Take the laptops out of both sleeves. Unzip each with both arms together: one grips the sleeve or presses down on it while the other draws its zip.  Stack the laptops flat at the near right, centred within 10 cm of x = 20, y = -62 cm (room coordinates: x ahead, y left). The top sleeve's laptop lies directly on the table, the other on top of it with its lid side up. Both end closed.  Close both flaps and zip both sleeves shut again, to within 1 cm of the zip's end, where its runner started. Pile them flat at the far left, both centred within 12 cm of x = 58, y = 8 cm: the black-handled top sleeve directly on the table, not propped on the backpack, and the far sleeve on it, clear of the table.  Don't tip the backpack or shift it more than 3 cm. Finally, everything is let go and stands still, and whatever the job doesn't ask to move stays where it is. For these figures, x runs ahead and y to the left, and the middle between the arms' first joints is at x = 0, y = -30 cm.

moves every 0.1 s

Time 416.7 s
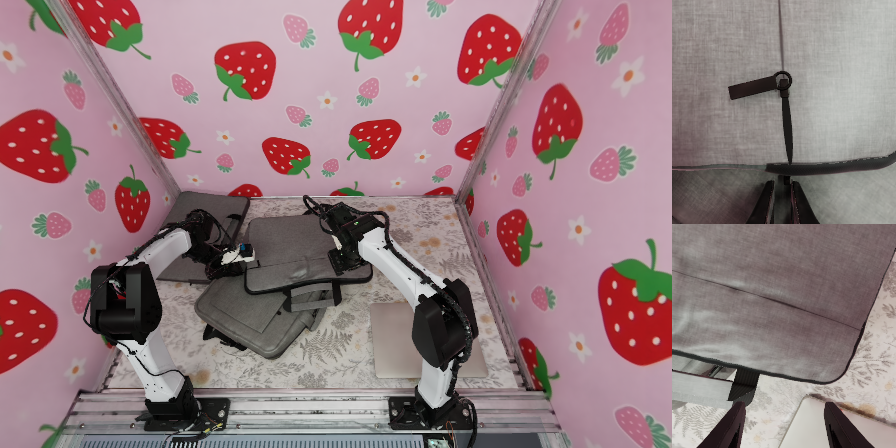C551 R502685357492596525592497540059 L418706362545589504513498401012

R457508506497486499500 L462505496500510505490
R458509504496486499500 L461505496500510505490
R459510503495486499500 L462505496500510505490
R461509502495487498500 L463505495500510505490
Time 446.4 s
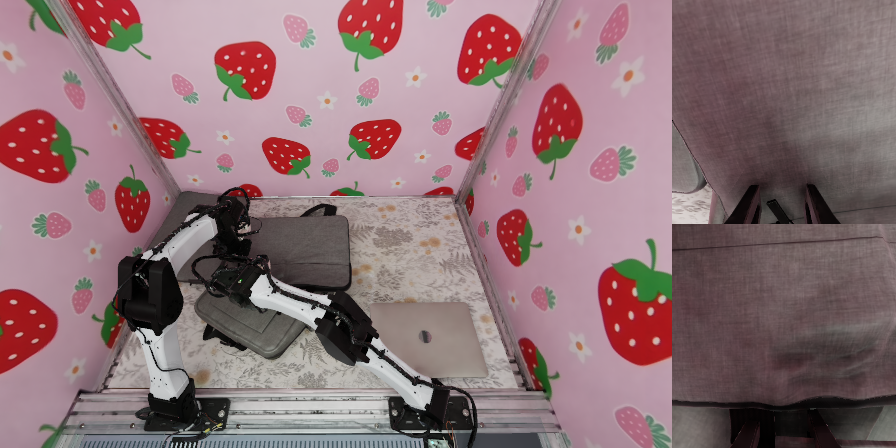C551 R444707343500591541600499502030 L417703372501600507599500485029

L499510498
L499510498
L499510498
L498510498
L498510498
L499510498
L499510498
L499510498
L498510498
L498510498
R500499500501500500479 L498510498
R500499500501500500479 L499510498
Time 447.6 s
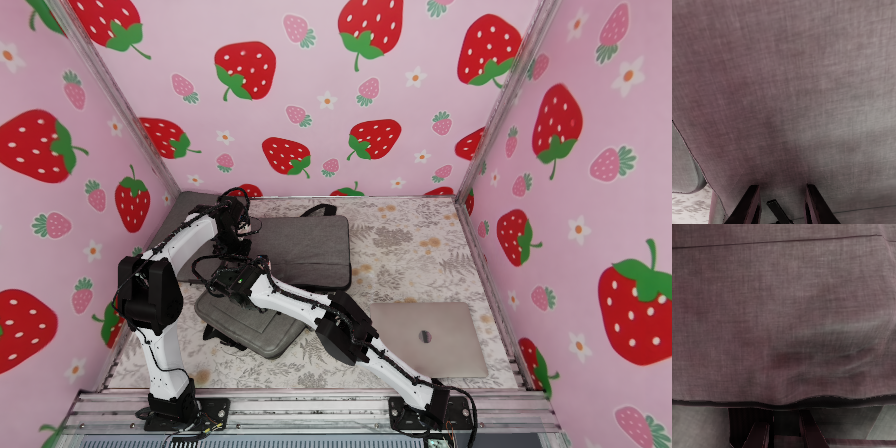C551 R444707343501591541600498502016 L417704372501600507599500485030

R500499500500500500489 L499510498
L499510498
L498510498
L498510498
R500499500500500500506 L499510498
L499510498
L499510498
L498510498
L499510498
L499510498
L499511498
L498511498
L498511498
L499510496
R500499500 L500510494
R514499500 L499510494
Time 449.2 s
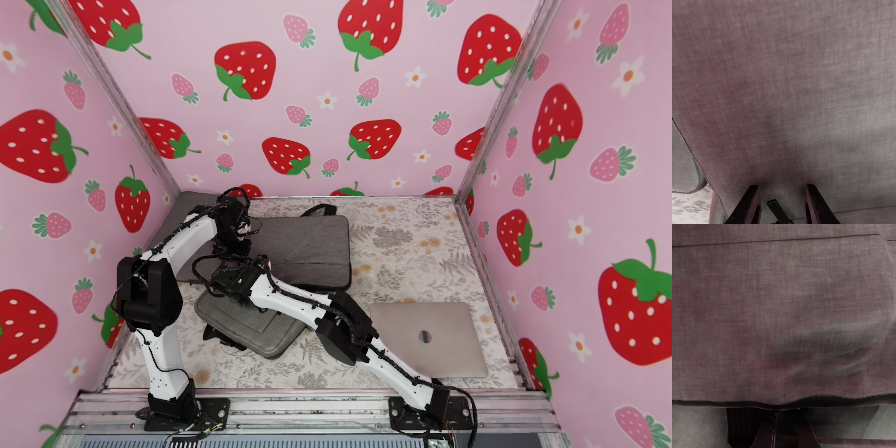C551 R444707343501591541600498502013 L417703372501600508599500485030

R527499500 L498511494
R540499500 L499510494497500500500
R548498501 L499510494497500500500
R550499501499503498500 L498510494496499500500
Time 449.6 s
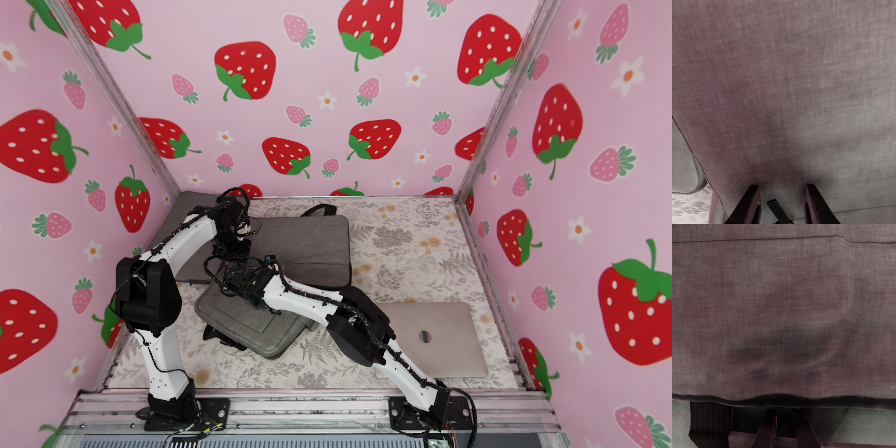C551 R451707343496590542600502507013 L417703372501600509599500485030

R549499501499505497500 L498511494496499500500
R546499501499505497500 L498511494496500501500
R538499501498506497500 L498511494496500501500
R536498501498506496500 L498511494496499501500
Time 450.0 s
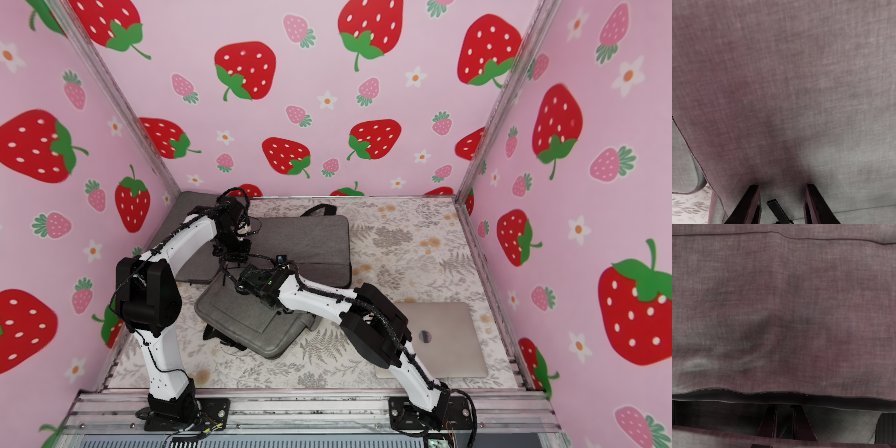C551 R458707343494591542600503508013 L417703372501600509599500485030

R534498501499506496500 L498511494496499500500
R535499501499506496500 L498511494496499500500
R534498501499506496500 L498511494496499500500
R533498501499506496500 L498511494496499501500
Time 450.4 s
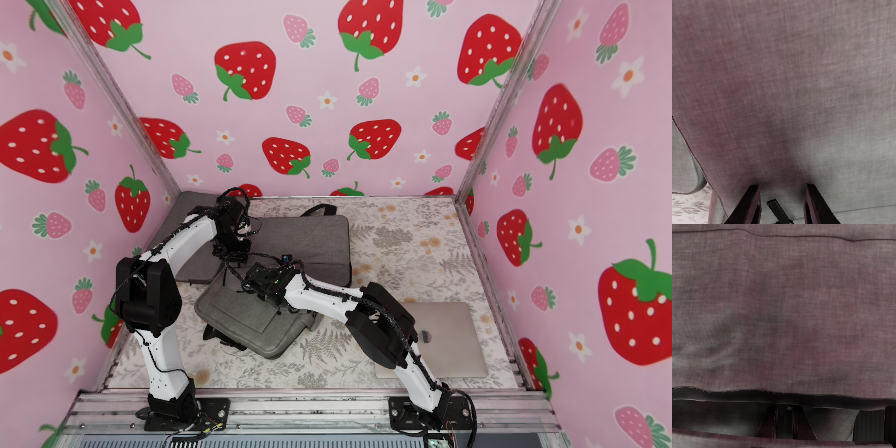C551 R462707343495591541600502507013 L417703372501600509599500485030

R531498501500506496500 L498511494496499501500
R531498501500506497500 L498511494496499501500
R529498501500505497500 L498511494496499500500
R525498501500505497500 L498511494496499500500
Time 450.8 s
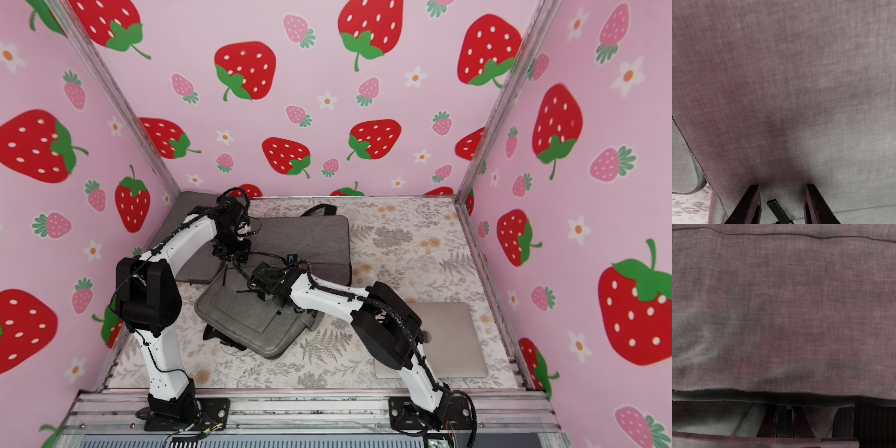C551 R465707343496591541600502506013 L418703372501600509599500485030

R521498501500505497500 L498511494496499501500
R519498501500504497500 L498511494496499501500
R519498501500504497500 L498511494496499501500
R519498501500504497500 L498511494496499500500
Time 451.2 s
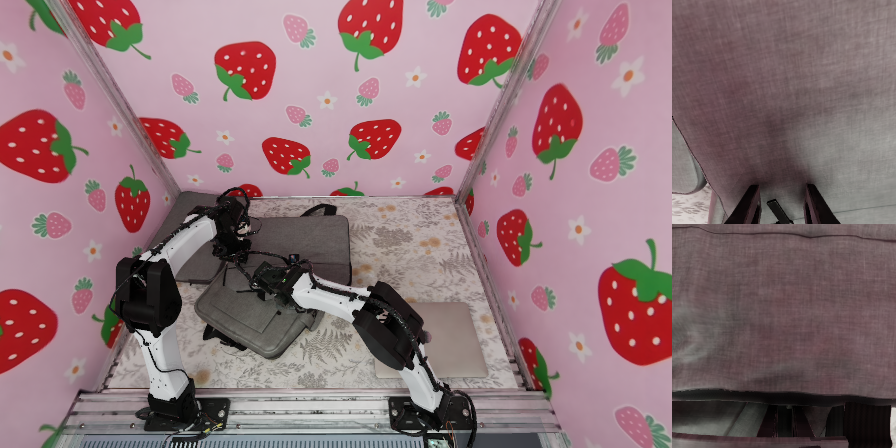C551 R467707343496591541600502505012 L418703372501600509599500485030

R516498501500504497500 L498511494496499500500
R512498501501503497500 L498511494496500500500
R508498501501503498500 L498511494496499501500
R507498501501503498500 L498511494496499501500
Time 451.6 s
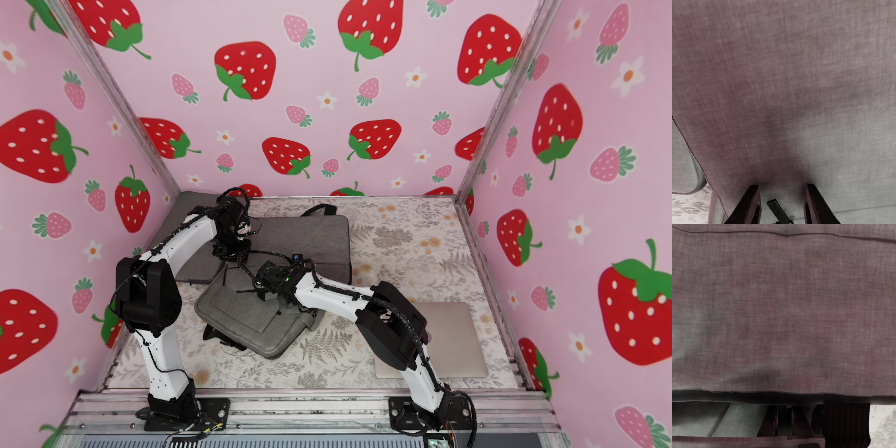C551 R469707343498591540600501504012 L418703372501600509599500485030

R505499501501502498500 L498511494496499501500
R504498501 L498511494496499500500
R504498501 L498511494496499500500
R504499501 L498511494496499500500
R503499501 L498511494496499501500
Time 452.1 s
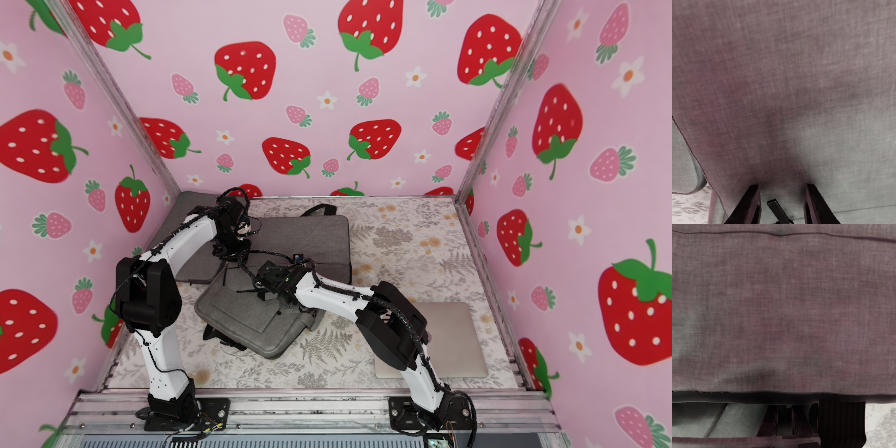C551 R469707343499591540600500503012 L418703372501600509599500485030

R503499501 L498511494496499501500
R502499501 L498511494496499501500
L498510494496499501500
L498510494496499500500
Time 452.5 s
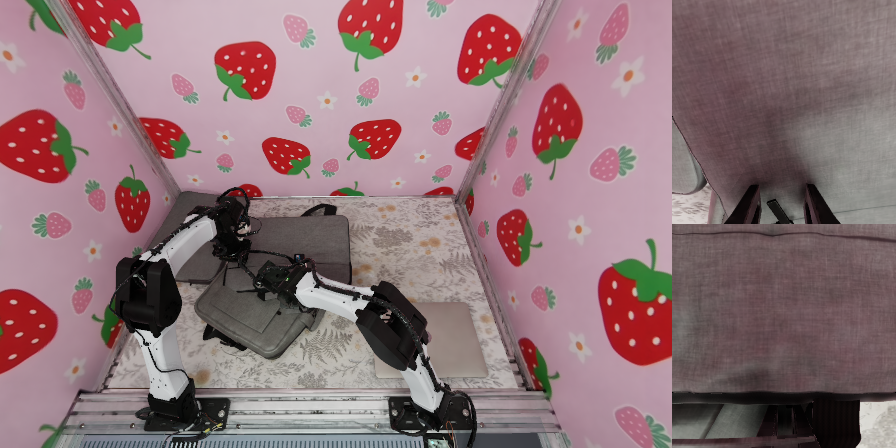C551 R470707343500591541600500502012 L418703372501600509599500485030

L498510494496499500500
L498510494496499500500
L498510494496500501500
L498510494496500501500
L498510494496500501500
R498499500 L498510494496499501500
R499499501501498501500 L499510494496499501500
R500499501501496501500 L499510494496500501500
R513499502501496501500 L499510494496499500500
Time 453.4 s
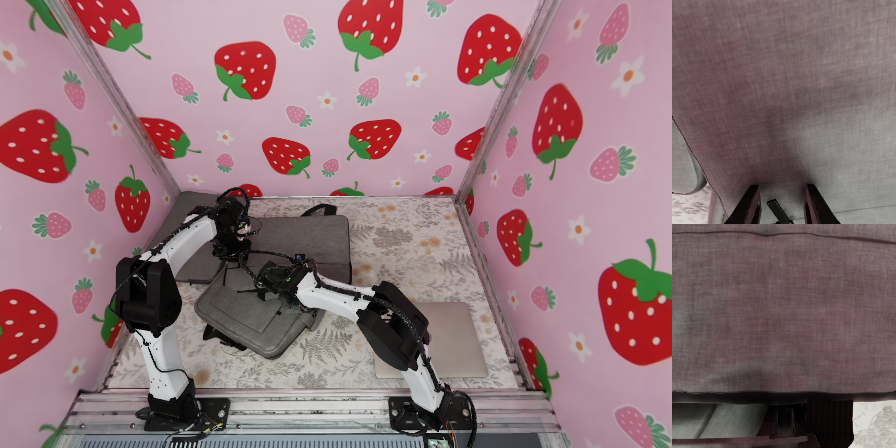C551 R471707343500591541600499503012 L418703372501600509599500485030

R525499503 L499510494496499500500
R534499503 L499510494496499500500
R537499503 L499510494496500501500
R533499503 L498510494496500501500
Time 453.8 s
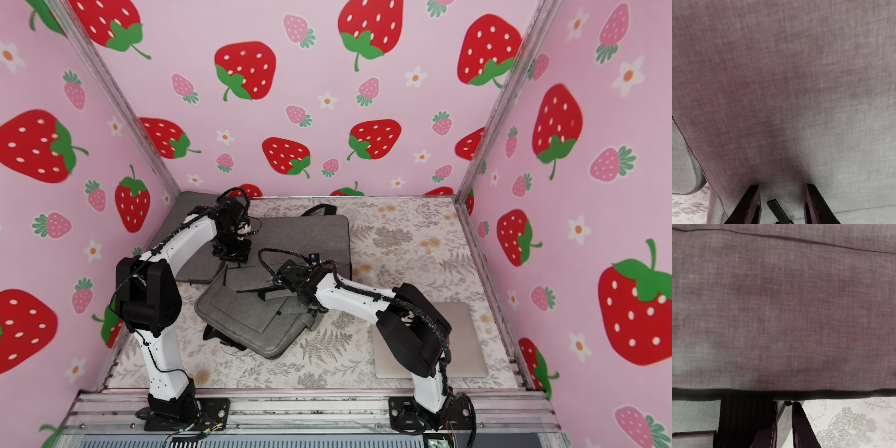C551 R484706343501591542600497505013 L418703372502600509599500485030

R526499504 L498510494496500501500
R517500504500499503500 L499510494496500501500
R503500504500498505500 L499510494496500501500
R498500504500498506500 L499510494496500501500
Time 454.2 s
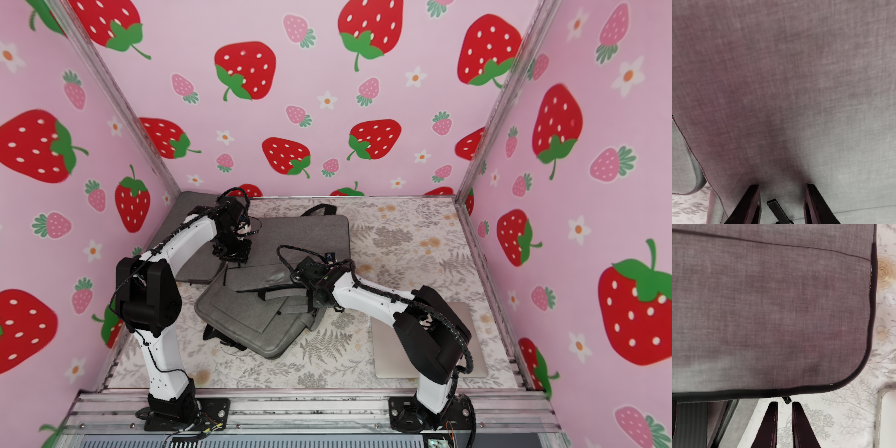C551 R494706343505591540600494502013 L418703372502600509599500485030

R497500503500497506500 L499510494496500501500
R497500503500497506500 L499510494496500501500
R494500503500497507500 L499510494496500501500
R492501503501497507500 L499510494496500500500
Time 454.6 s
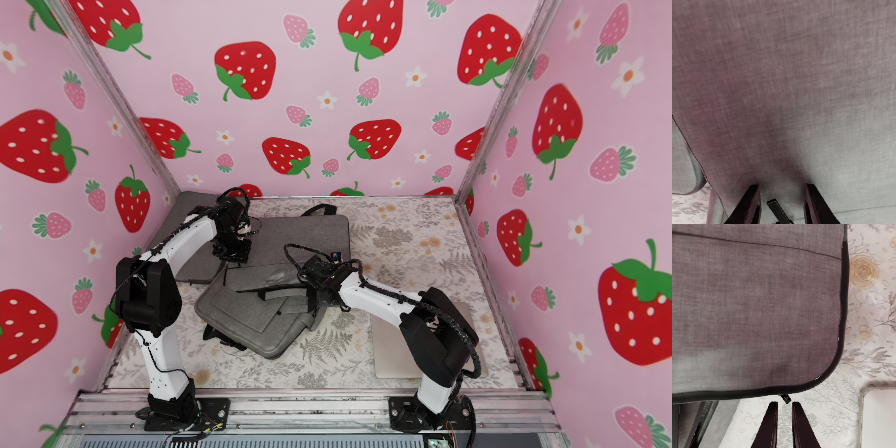C551 R498706344506591540600492502013 L418703372502600509599500485030

R491501503501497508500 L499510494496500500500
R490501503501497508500 L499510494496500501500
R489501503500497508500 L499510494496500501500
R486500503500497508500 L498510494496500501500
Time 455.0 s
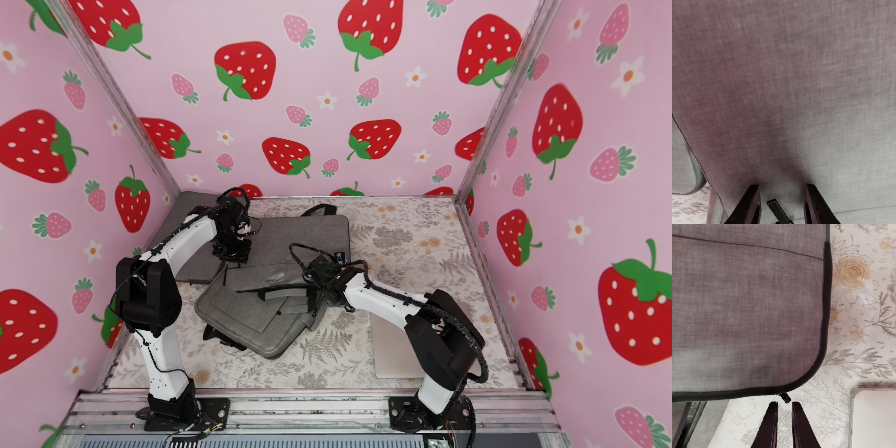C551 R501706344506591541600492502013 L418703372502600509599500485030

R484501503500497508500 L499510494496500501500
R482501503500497508500 L499510494496500501500
R482501503500497508500 L499510494496500501500
R482501503500497508500 L499510494496500501500
R481501503500497508500 L499510494496500501500
R482501503500497508500 L499510494496500500500
R482501503500498508500 L499510494496500500500
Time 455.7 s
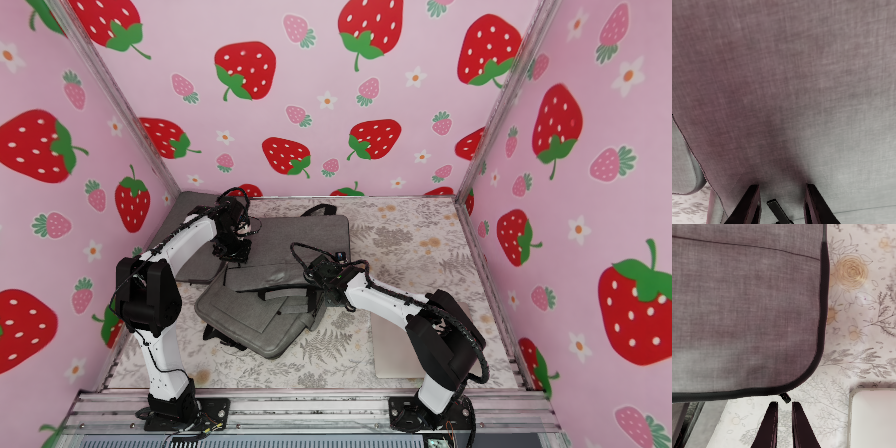C551 R502706344506591540600493502013 L418703372502600509599500485030

R483500503500498508500 L499510494496500501500
R484500503501498507500 L498510494496500501500
R486500503501498506500 L498510494496500501500
R489499504502498504500 L499510494496500501500
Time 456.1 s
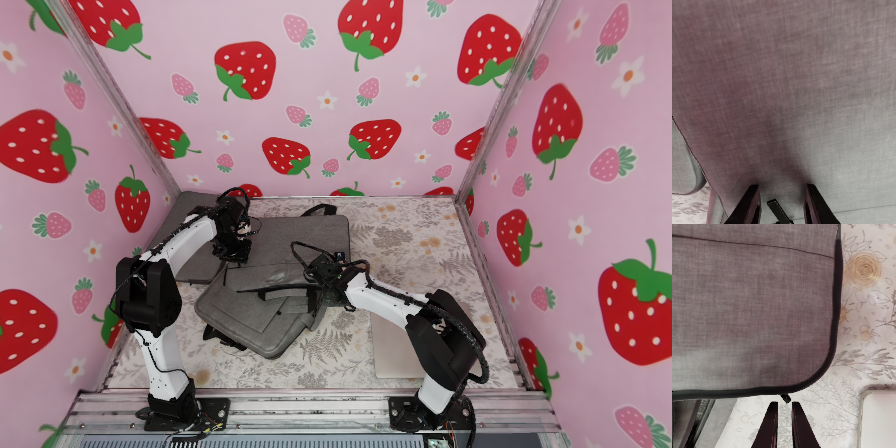C551 R499706344501592539600497503012 L418703372502600509599500485030

R493499504502499503500 L499510494496500501500
R495499504 L499510494496500501500
R497499503 L499510494496500501500
R498499502 L499510494496500501500
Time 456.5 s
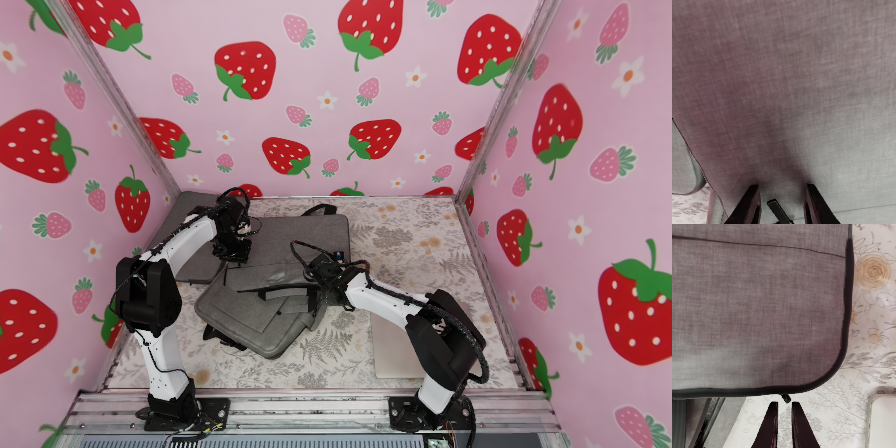C551 R498706344499592540600500503012 L418703372502600509599500485030

R499499502 L499510493496500501500
R499499502 L499510493496500500500
R499500502 L499510493496500500500
R499499502 L499510493496500501500
R500499502 L498510494496500501500
L498510493496500501500
R500500501501500499514 L499495495497500500540
R500500501500500499505 L499480498498500500540
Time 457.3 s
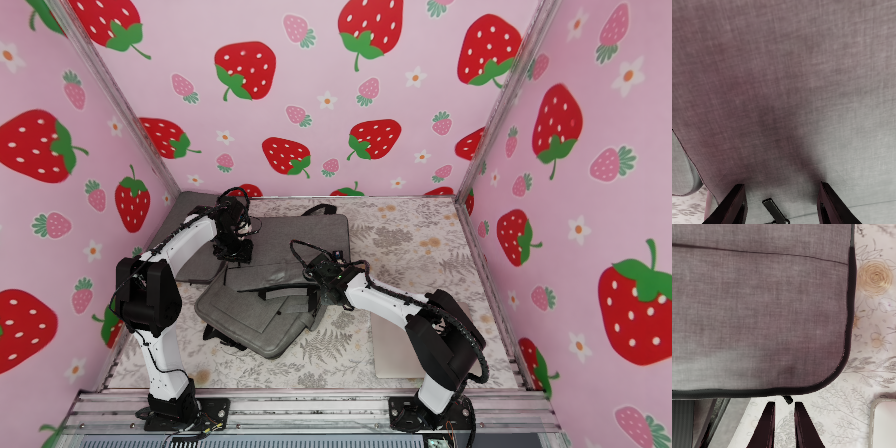C551 R497706345498591541600501504016 L418703372503600509599499484047

R502501499 L498471500499500500522
R507504493496501496500 L509471506503506500500
R507505492495501497500 L519476509505512499500
R507505494495500497500 L531485507505515499500
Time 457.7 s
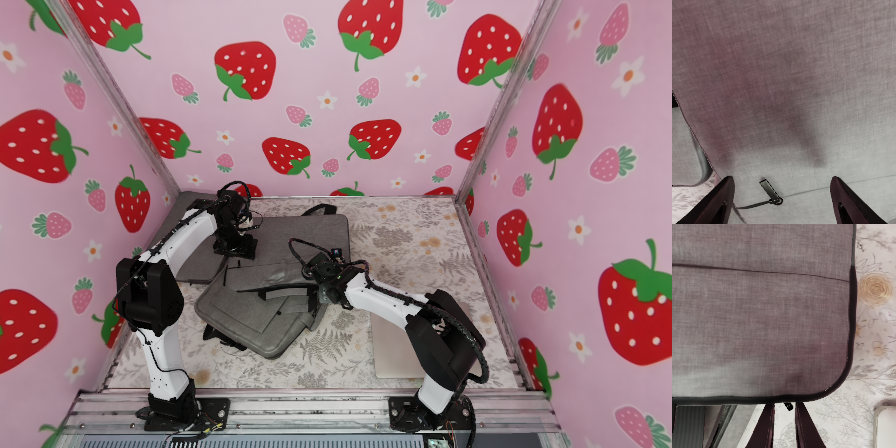C551 R496704347497589545600502504017 L421698373503599510598499480069

R507506495495499497500 L541489507505516499500
R507506497495499497500 L541491507505514499500
R506507497495499497500 L542491508505512498500
R505507497495499498500 L541489510505510498500
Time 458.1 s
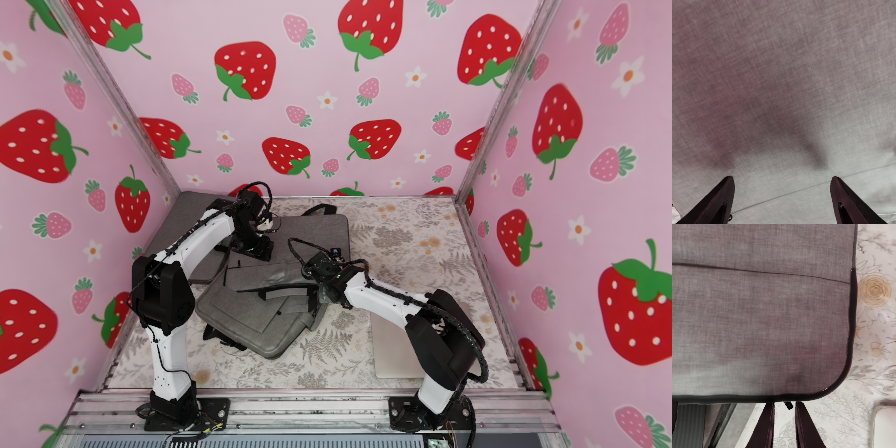C551 R496704347497590544600500506017 L435698374505599511594499465069

R505507497496499498500 L540489510506508498500
R505507497496500498500 L542489508505508498500
R505507496496500499500 L543490506504507498500
R505507496496500499500 L540489508504506498500
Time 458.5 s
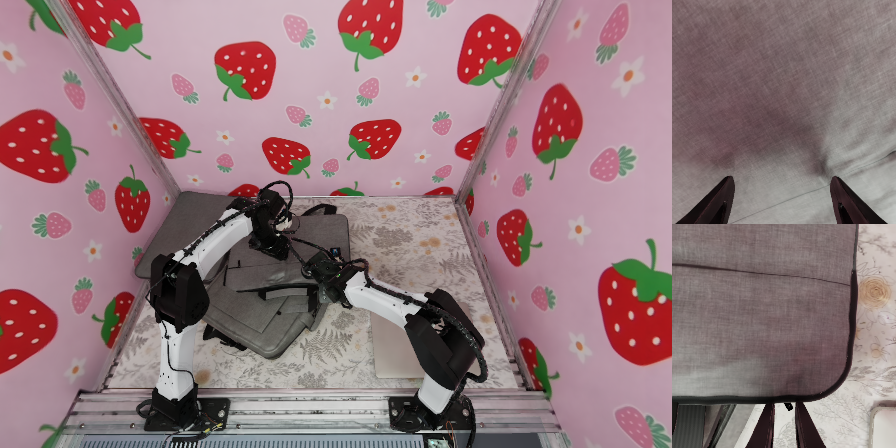C551 R496704347497590544600500506017 L449698375507599514590500456069

R505508496496500499500 L540490506504505498500
R505507496496500499500 L539490504503504498500
R504507496496500499500 L537490503503503499500
R503505495497500499500 L525490503503501499500
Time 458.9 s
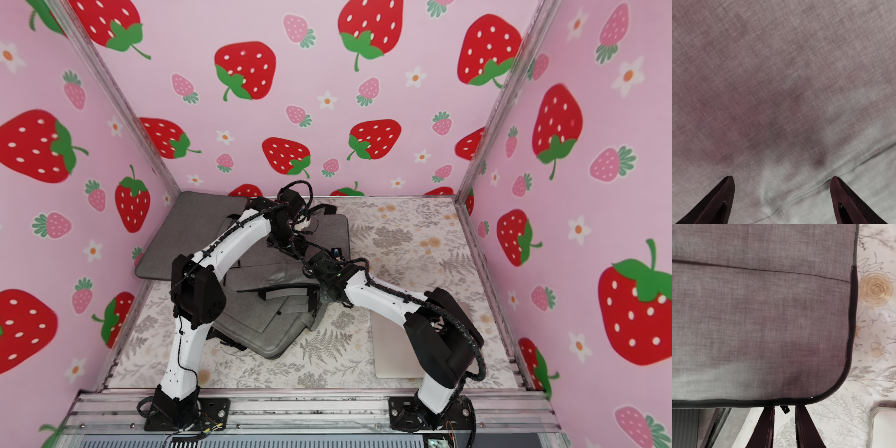C551 R497705347497591542600500506017 L462698377510598515586499449069

R502503496 L511500501
R501502497 L501507501
R501502498 L498507503
R501501499 L499503505503498499500
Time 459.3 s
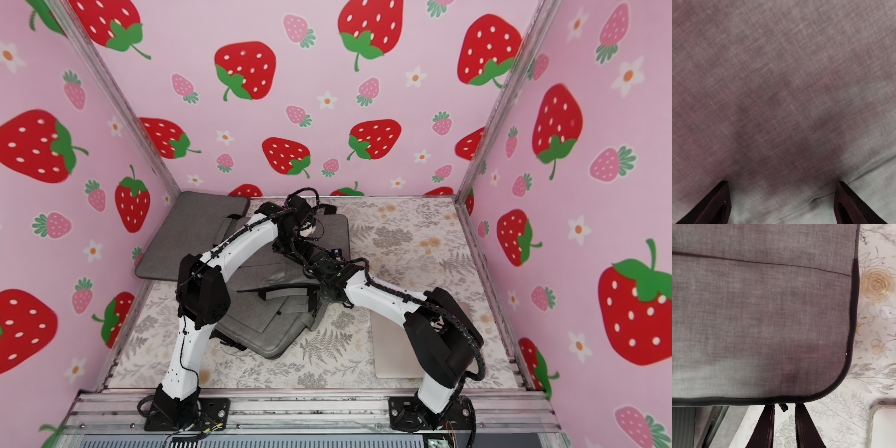C551 R497705346498591541600500506017 L464703374508599512586499449069

L501498509505498497500
L501496509505499497500
L501499508505499498500
L500501507504499498500
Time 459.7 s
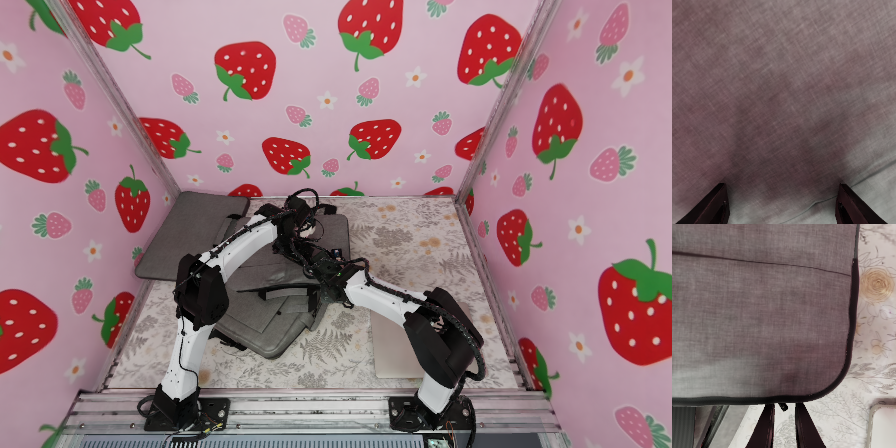C551 R497706346498591541600500506017 L464703374509599513586499449069

L500503507504499498500
L500506506503499498500
L499508504502499499500
L498510503
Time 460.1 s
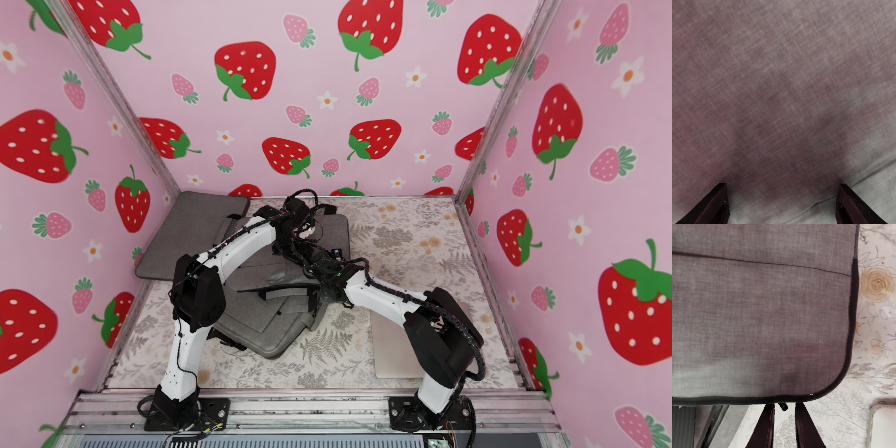C551 R497706346498591541600500506017 L464703374510598516586499449069

L498510503
L498510503
L498509503
L498509503
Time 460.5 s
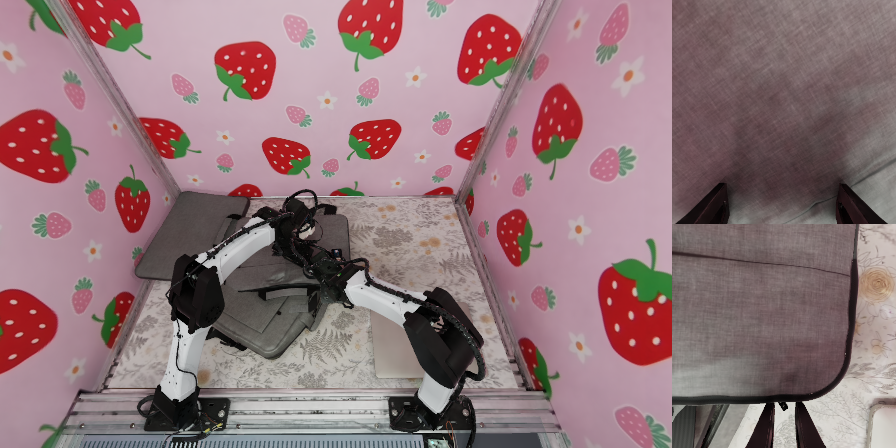C551 R497706346498591541600500506017 L464704374511598516586499449069

L498509503
L498509503
L498509503
L498509503
L498509503
L498509503
L498509503
L498509503
L498509503
R500500501500500499492 L497509499
R500500502500499499492 L497510495
R510500503500498499500 L497510495
R520500504500496499500 L497510495
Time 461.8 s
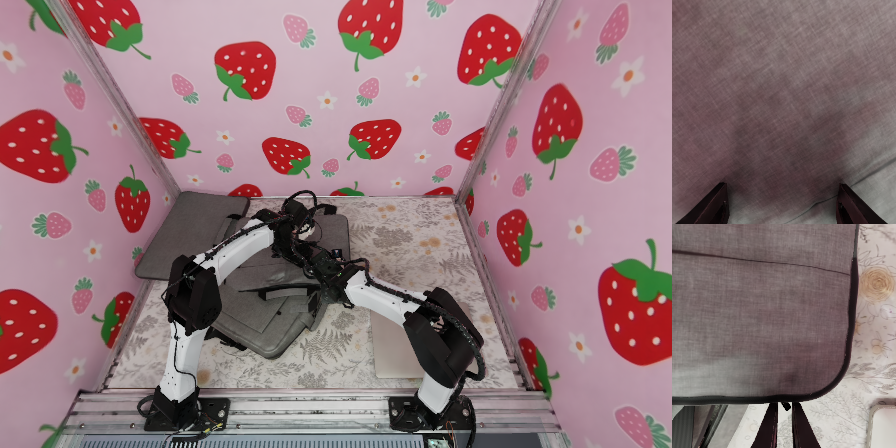C551 R498706346497591541600500507013 L464704374512598519586500449069

R522499504500488499500 L496510496498498501500
R520498504501482500506 L496508496498498501500
R513497504501477500500 L495507496497498501500
R507497504501473500500 L495507496497498502500
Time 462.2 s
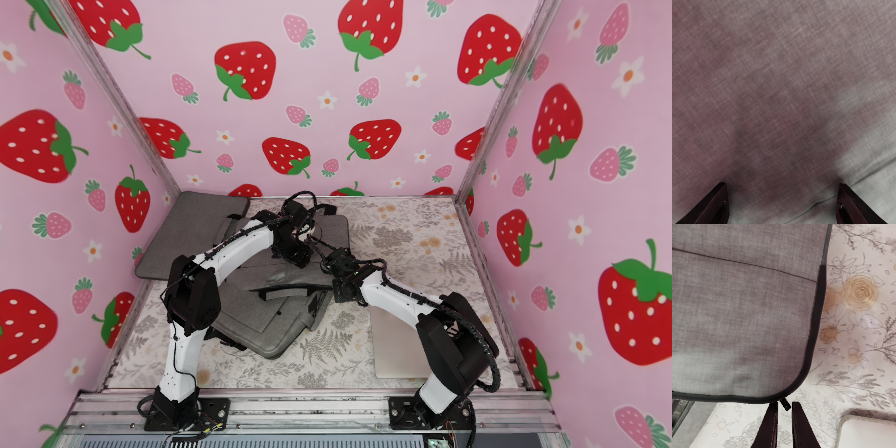C551 R505706348493592540598500518013 L464704374512597519586500449069

R503497502501470500500 L496508496497498502500
R500497500501468500500 L496508496497498502500
R499497499501466500500 L495508496497498502500
R500497500501466500500 L495508496497498501500
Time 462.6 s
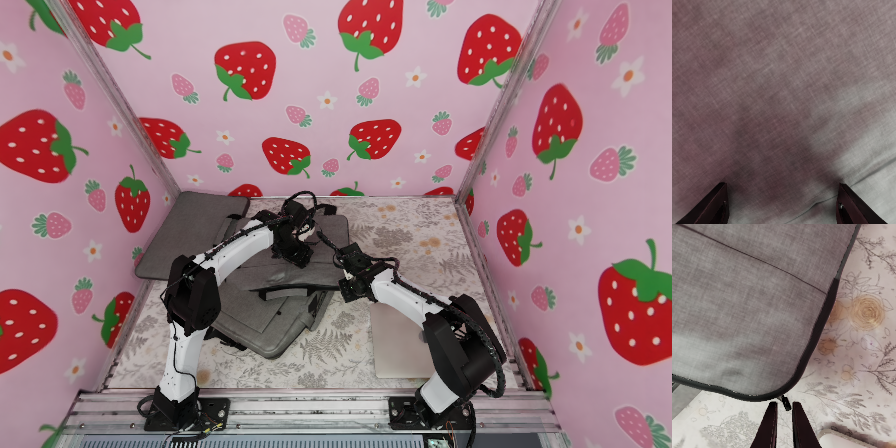C551 R507706349483592536591501540013 L464704374512597519586500449069

R501497501501466500500 L495508496497498501500
R502497502502466500500 L496508496497498501500
R503497503502468500500 L496508496497499502500
R504497504502469499500 L496508495497499502500
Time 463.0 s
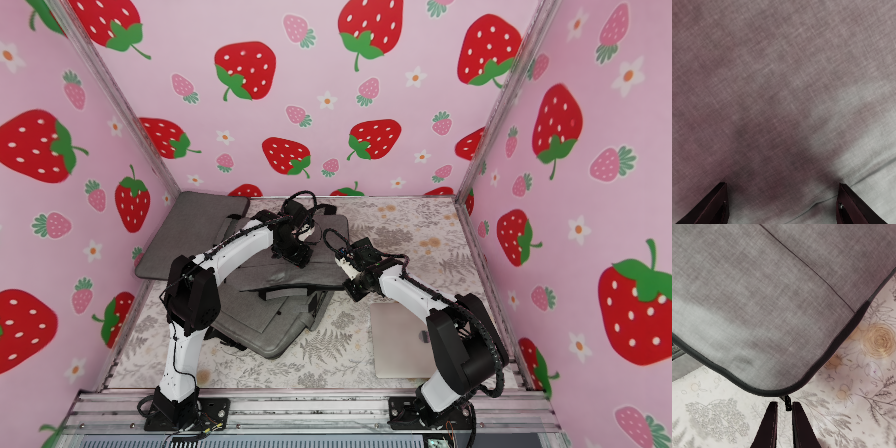C551 R508706350472591530576502565013 L464704374512597520586500449069

R505498506501470499500 L496509496497499502500
R506498507501470498500 L496509496497498502500
R507498508501471499500 L495509496496498502500
R506498508502470499500 L495509495496499502500
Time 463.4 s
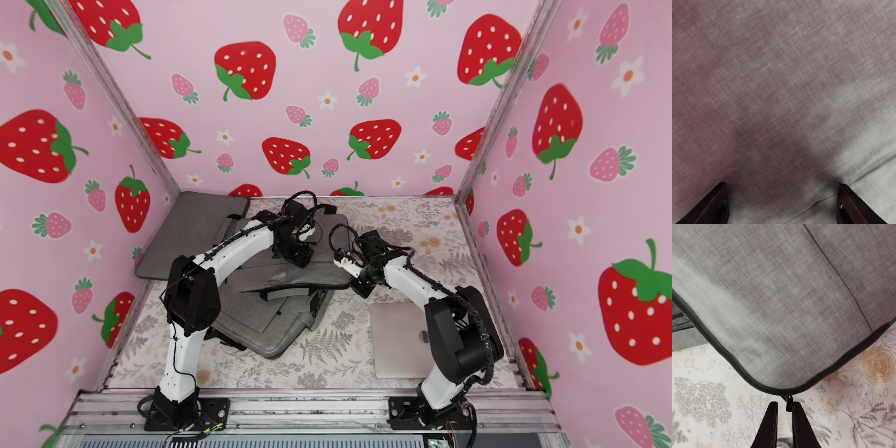C551 R510706352465591522557502582013 L464704374512597520586500449069

R505498508502470499500 L495509495496499502500
R503498506501469499500 L496508496497499501500
R501498505501469500500 L496508497497499501500
R502498507501469500500 L496509496497499502500
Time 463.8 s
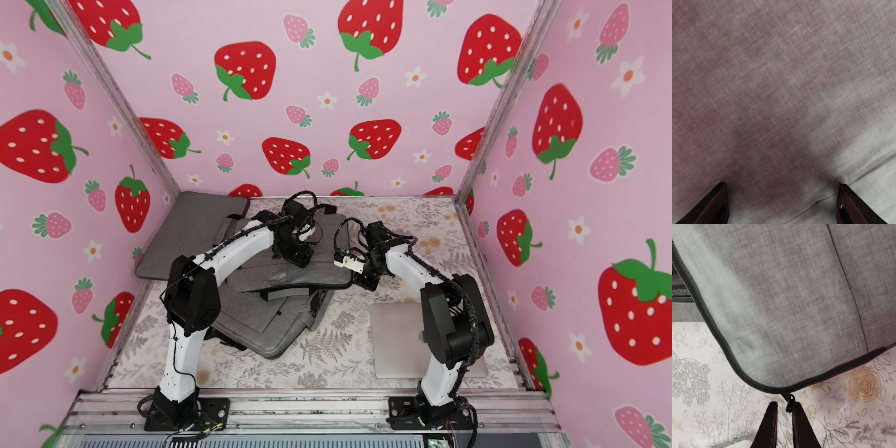C551 R511706355462592513535501594013 L464704374512597520586500449069

R500498506501469501500 L495508496497499502500
R499497504500468501500 L495508496497499502500
R499498503500472501500 L495508496497499502500
R498498503500476501500 L495508496497499502500
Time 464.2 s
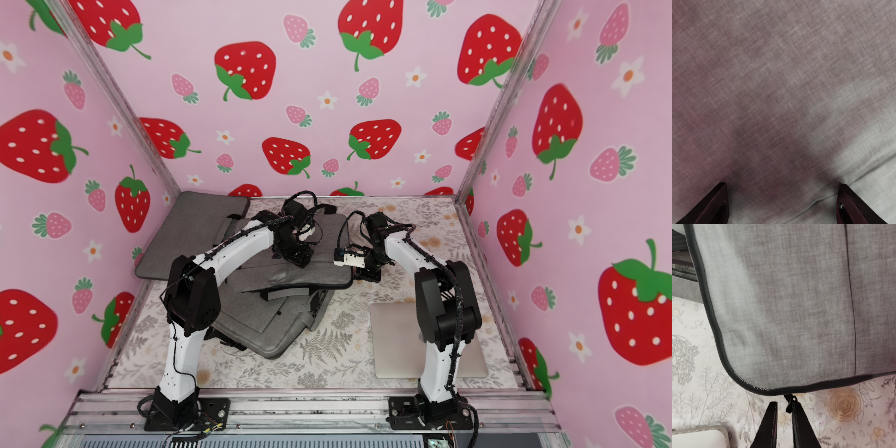C551 R512706359460592504511501599013 L464704374512597520586500449069

R498498502500479502500 L495508496497499502500
R498497503500483502500 L495508496496499502500
R498498502500488503500 L496508496496499502500
R498498500500492503500 L496508496497499501500
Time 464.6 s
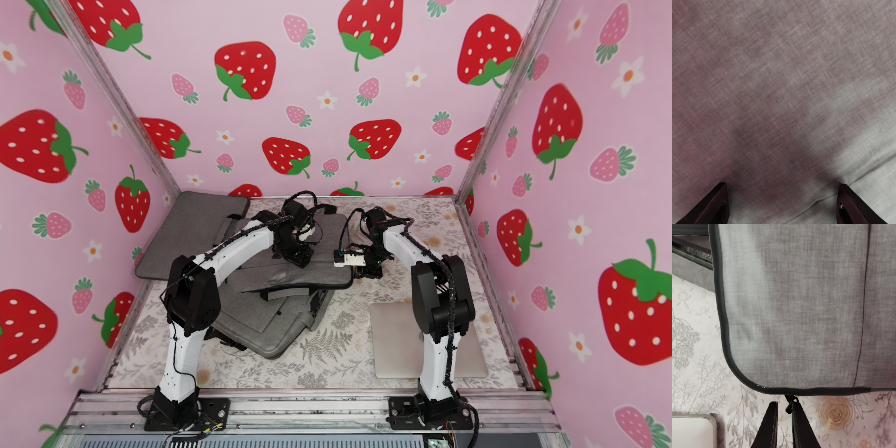C551 R512706360460592499498501600013 L464704374512597520586500449069

R498498500500495502500 L496508496497499501500
R498498500500496502500 L496508496497499502500
R498498500500496502500 L495508496497499502500
R498497500500496502500 L495508496497499502500
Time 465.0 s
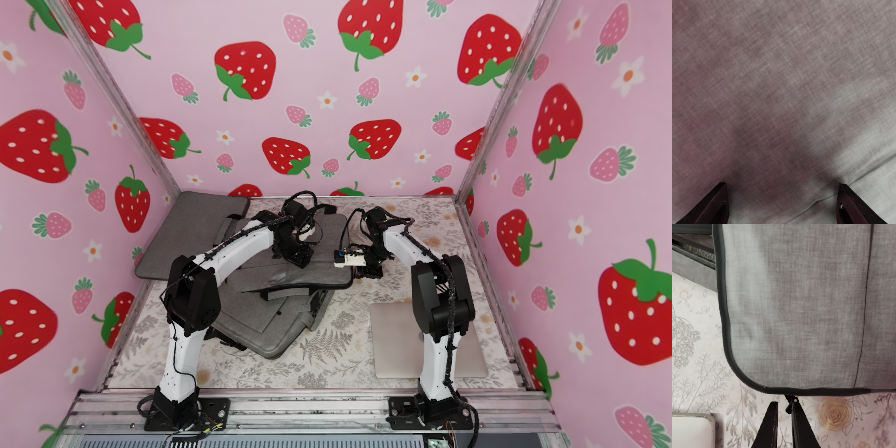C551 R512706360460592498496500600012 L464704374512597520586500449069

R498498500499497502500 L496508496497499502500
R498498500 L495508496496499502500
R498498499 L495508495496499502500
R498498498 L496508496497499501500
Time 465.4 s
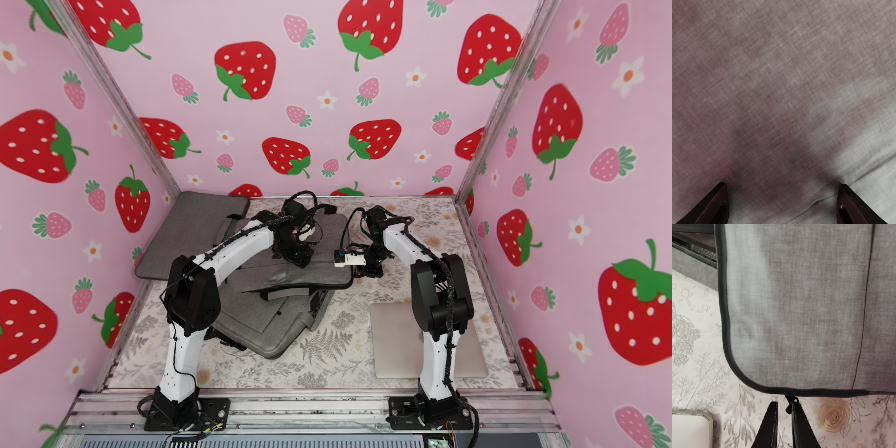C551 R511706360460591497494501600013 L464704374512597520586500449069

R498498498 L496508496497499501500
R498498498 L496508496497499502500
R498498498 L495509496496499502500
R498498498 L495509496496499502500
R499498499 L497508495497499502500
R500498500500499501500 L497509495497499502500
R499498508 L498509495497499502500
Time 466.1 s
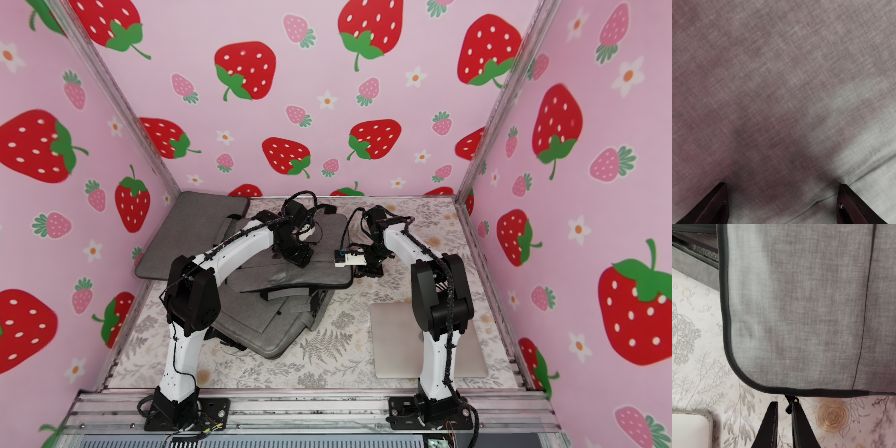C551 R511706360459591497494500600012 L464704374512597520586500449069

R498499516 L497509495497499502500
R499499516 L496509495496499502500
R498499518 L496509495496499502500
R498499519501503500500 L497509495496499502500
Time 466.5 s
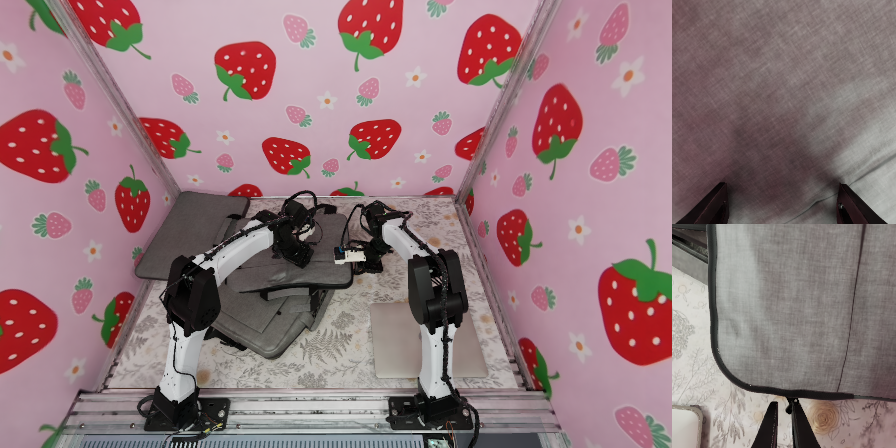C551 R511706363459591494489502599013 L464703374512597520586500449069

R498499522501504500500 L497509495497499502500
R498499519502504501500 L497509495497499502500
R498499518502505501500 L497509496497499501500
R498500519503505501500 L497509495496499501500
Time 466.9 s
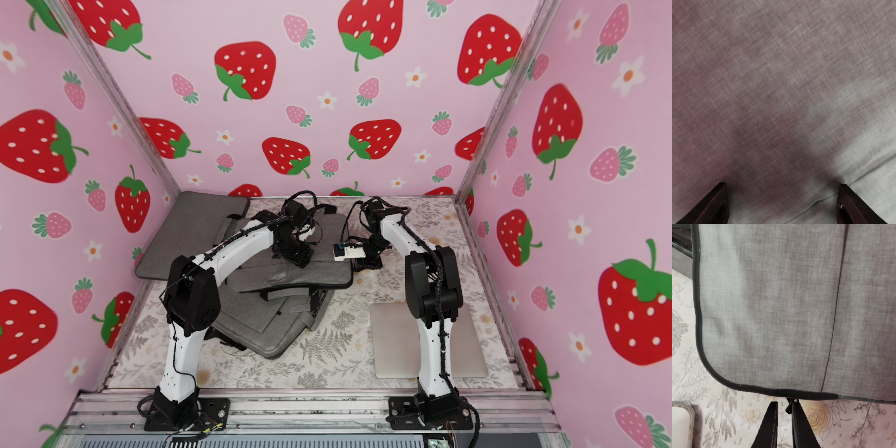C551 R511706366460591492488503599013 L464703374512597520586500449069

R498500521503505501500 L496510495496499502500
R498499522503505501500 L497510494496499502500
R498500523503506501500 L497510495496499502500
R498500521503506501500 L497510495497499502500
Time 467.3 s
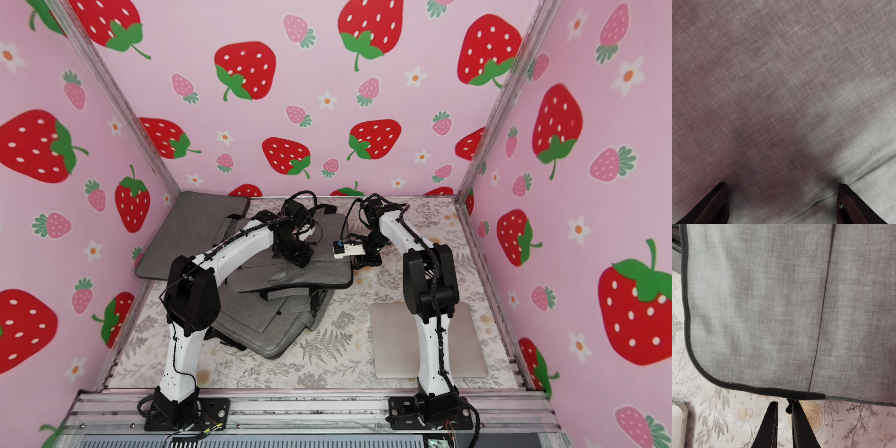C551 R511706368460591491487504599013 L464703374512597520586500449069

R498500518503507501500 L497509495497499502500
R499500516503507501500 L497509495497499502500
R499500516504507501500 L496510495496499502500
R498499517504507501500 L496510495496499502500
R498500517504507501500 L496510495496499502500
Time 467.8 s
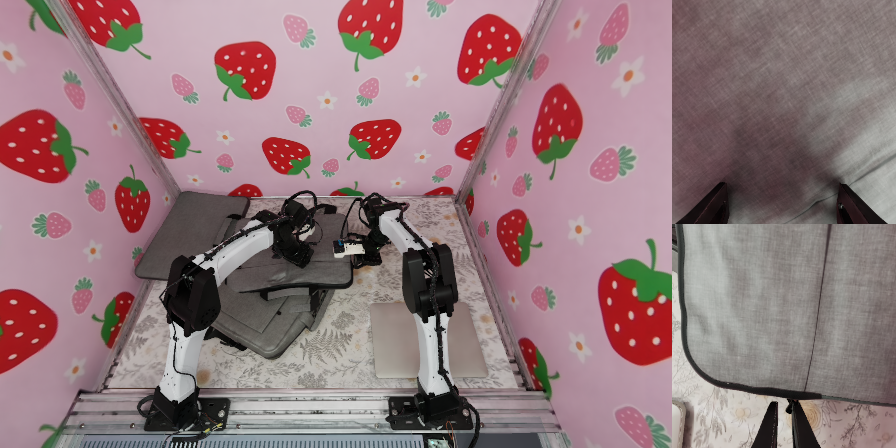C551 R511706368460591490487505599013 L464703374512597520586500449069

R499500515503507501500 L497509495496499502500
R499500514503506501500 L497509495497499502500
R499500512503505501500 L497509495497499502500
R499500509503503500500 L497509495497499502500
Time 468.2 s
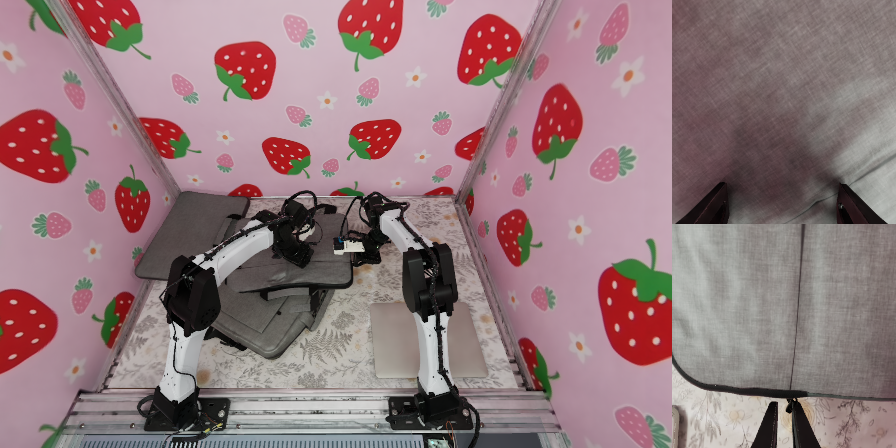C551 R511706371459591493492504600013 L464703374512597520586500449069

R499500507503501500500 L496510495496499502500
R500500504 L496510495496499502500
R500500502 L496510495496499501500
L497509495496499501500
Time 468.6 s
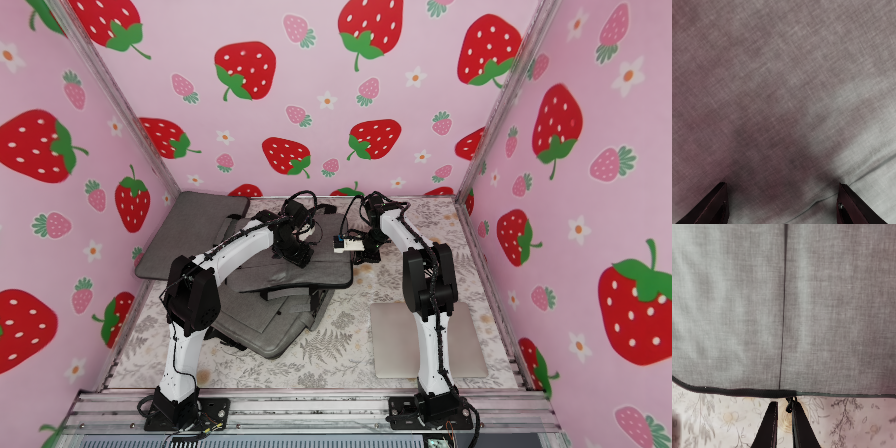C551 R511706372458591495494502600013 L464703374512597520586500449069

L497509495496499502500
L497510495496499502500
L497509495497499502500
L497509495497499502500
